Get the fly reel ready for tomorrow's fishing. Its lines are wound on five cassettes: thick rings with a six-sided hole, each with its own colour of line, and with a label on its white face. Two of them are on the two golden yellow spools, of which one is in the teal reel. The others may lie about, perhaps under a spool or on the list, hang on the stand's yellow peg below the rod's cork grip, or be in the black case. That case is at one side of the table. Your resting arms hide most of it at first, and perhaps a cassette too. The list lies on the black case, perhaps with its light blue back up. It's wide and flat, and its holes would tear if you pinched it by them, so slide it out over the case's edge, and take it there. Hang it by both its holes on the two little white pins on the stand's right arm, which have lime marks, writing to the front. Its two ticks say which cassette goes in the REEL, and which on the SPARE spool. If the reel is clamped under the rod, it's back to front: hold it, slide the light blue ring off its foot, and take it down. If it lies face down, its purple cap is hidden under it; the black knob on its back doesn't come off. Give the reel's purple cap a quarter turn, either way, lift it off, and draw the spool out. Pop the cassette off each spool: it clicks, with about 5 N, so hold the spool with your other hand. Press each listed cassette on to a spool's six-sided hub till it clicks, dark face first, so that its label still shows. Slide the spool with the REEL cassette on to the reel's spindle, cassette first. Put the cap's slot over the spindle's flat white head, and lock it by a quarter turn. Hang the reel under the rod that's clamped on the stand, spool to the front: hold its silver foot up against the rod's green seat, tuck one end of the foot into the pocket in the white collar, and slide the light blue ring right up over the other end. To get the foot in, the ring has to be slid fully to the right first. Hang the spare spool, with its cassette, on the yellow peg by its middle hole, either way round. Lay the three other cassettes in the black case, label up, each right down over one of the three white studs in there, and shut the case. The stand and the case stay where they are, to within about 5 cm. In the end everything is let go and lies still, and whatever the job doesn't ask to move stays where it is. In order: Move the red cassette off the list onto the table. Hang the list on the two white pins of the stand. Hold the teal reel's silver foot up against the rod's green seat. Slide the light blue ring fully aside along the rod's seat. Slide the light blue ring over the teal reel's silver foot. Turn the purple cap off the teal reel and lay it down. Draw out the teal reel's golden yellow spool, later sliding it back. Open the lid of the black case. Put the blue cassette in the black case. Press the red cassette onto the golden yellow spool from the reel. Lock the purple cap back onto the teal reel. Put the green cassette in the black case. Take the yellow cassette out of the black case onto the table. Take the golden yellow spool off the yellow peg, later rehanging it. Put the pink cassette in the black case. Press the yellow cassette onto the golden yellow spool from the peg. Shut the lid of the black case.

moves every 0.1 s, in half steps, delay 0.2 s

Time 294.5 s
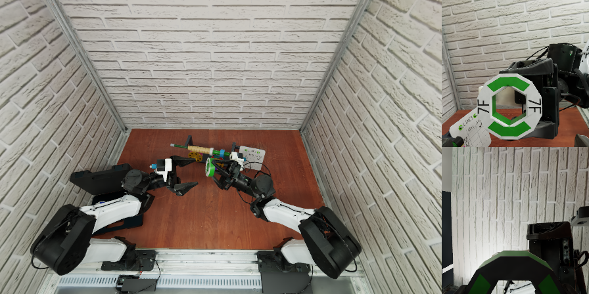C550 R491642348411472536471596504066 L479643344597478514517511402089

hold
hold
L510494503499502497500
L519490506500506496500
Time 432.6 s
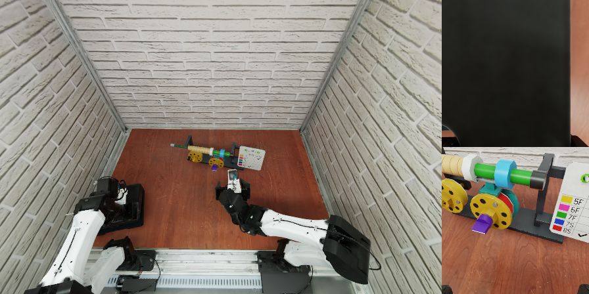C550 R512678353487538592599501514092 L404698321496598521598500522078

L500532491
L500528491
L501528489
L501530487498498499500
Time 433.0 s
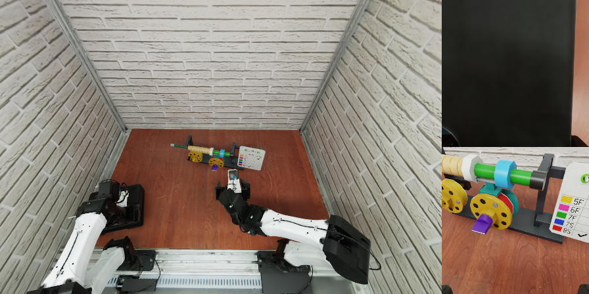C550 R512678353487538592599501514092 L404702320495598522598500522078

L501526487
L501522489
L501518489
L501516489
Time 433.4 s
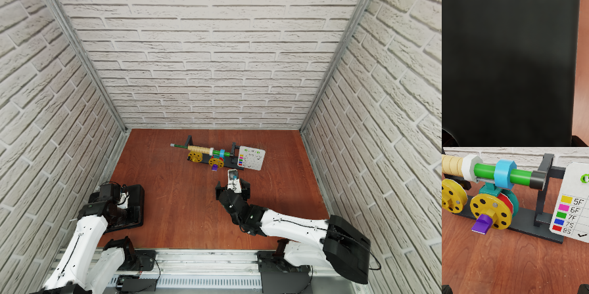C550 R512678353487538592599501514092 L404703320495597522598500522078

L501516489
L501516489
L502514492
L502508492
L501506494
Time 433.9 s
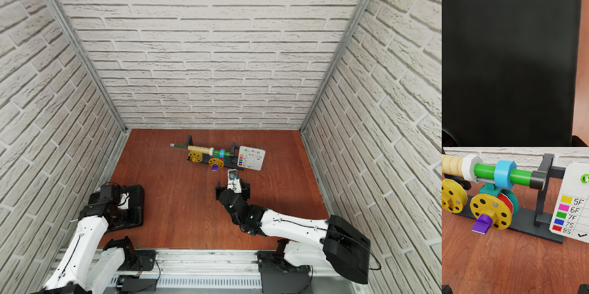C550 R512678353487538592599501514092 L404705320495597522598500522078

L501502494
L501502494
L500500496
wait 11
L499500497498500499516
L499500497498500499516
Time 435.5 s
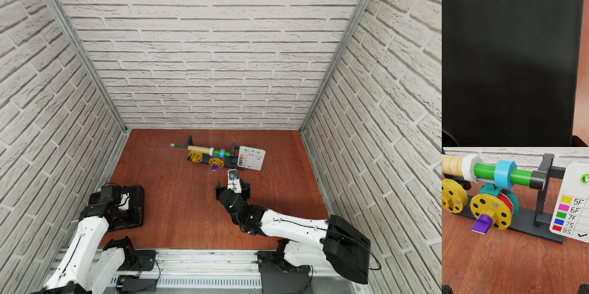C550 R512678353487538592599501514092 L404705320495597522598500522078

L501500503502500501510
L499496518508502502500
L498496520510502503500
L498496520508500502500
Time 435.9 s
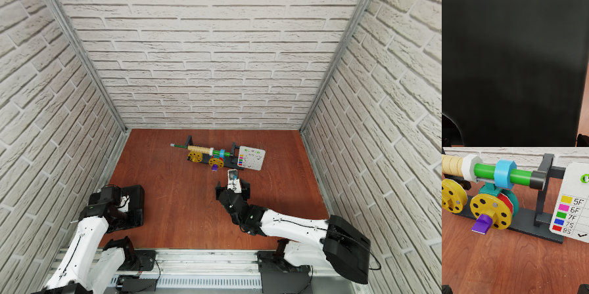C550 R512678353487538592599501514092 L404706316496598517597500523092

L498496515506500501500
L501498507
L500490500500500500500
L501482494
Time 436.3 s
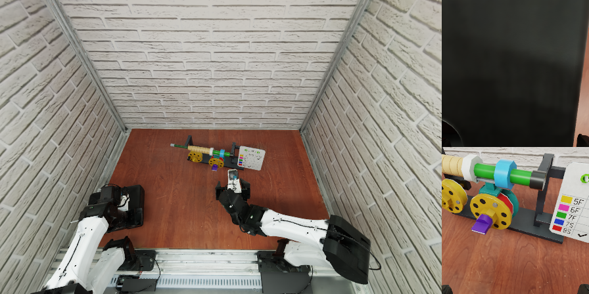C550 R512678353487538592599501514092 L404706318496598520597500523092

L502464492
L501446494
L502430508503502499500
L506424515504504500500
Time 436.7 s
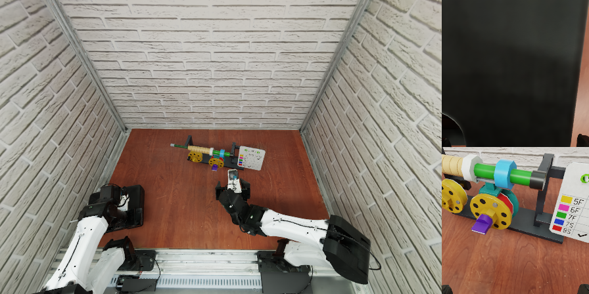C550 R512678353487538592599501514092 L404703318496598519597500523092

L515420531511512501500
L521414544514518503500
L525412553517520503500
L526410560519520504500
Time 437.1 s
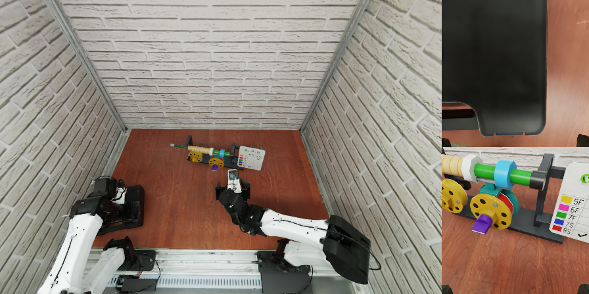C550 R512678353487538592599501514092 L406690323496596527599499516092

L516438541512512502500
L505466519506504501500
L497488501
L497492498
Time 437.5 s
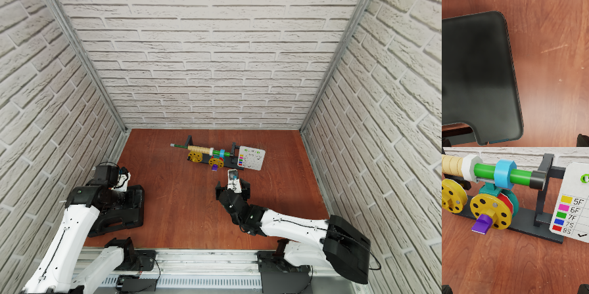C550 R512678353487538592599501514092 L409680331498594534600499507092

L498492499
L498492499
L498490499
L497492501
L497492501
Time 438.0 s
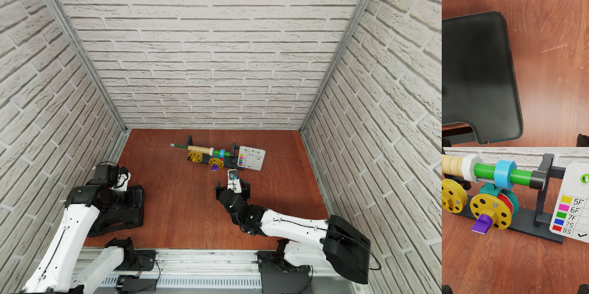C550 R512678353487538592599501514092 L409680331498594534600499507092

hold
hold
hold
hold
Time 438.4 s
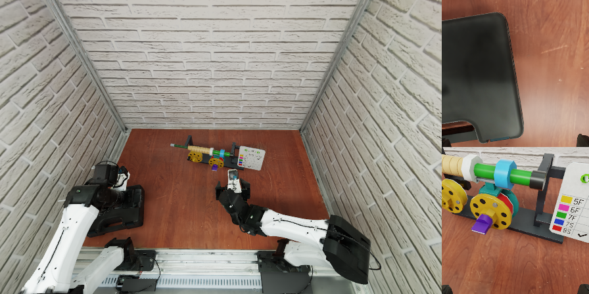C550 R512678353487538592599501514092 L409679331498594534600499508092

hold
hold
hold
hold
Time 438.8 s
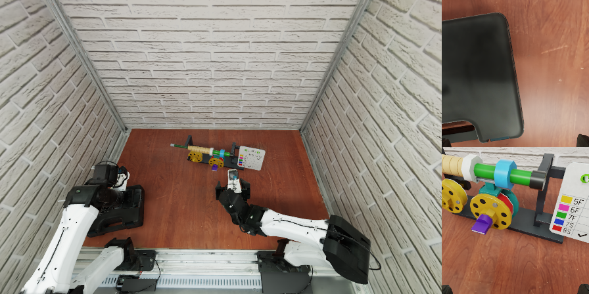C550 R512678353487538592599501514092 L409679331498594534600499508092

hold
hold
hold
hold
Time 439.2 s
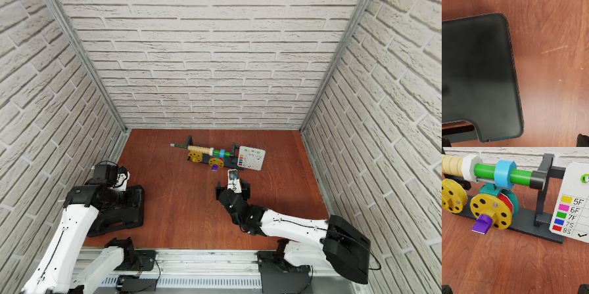C550 R512678353487538592599501514092 L409679331498594534600499508092

hold
hold
hold
hold
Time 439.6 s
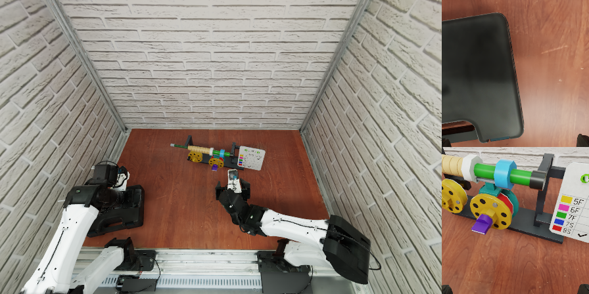C550 R512678353487538592599501514092 L409679331498594534600499508092

done
